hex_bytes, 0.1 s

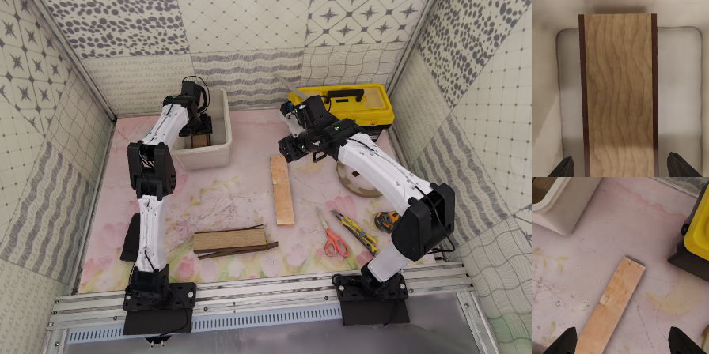R 78 685 530, -32 79 52, 84 -1 54, 70. L -254 846 717, -5 92 39, 99 -1 15, 70. Camera 920, 0 85 52, 100 0 0

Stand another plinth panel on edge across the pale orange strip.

7B579A8068327F97B615380581B7517FD83C7F95A0
